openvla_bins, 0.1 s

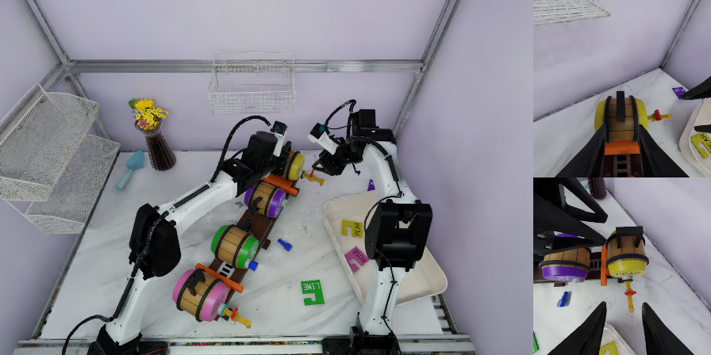R 164 -50 905, -55 14 82, 54 -69 49, 43. L 45 -76 915, 43 -31 85, 87 37 -31, 40. Camera 884, 0 -64 -77

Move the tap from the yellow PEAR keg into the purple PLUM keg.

131 133 138 129 127 127 116 128 129 128 128 128 128 108
